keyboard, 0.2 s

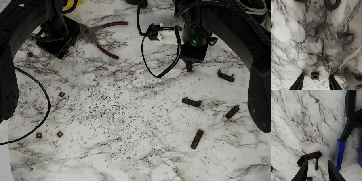R 131 825 404, 0 100 0, 26 0 96, 34. L -203 844 430, 1 100 0, 52 -1 85, 44. Camera 858, -1 94 35, 100 1 0

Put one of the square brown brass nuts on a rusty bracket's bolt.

R> x34 L> f1 x31
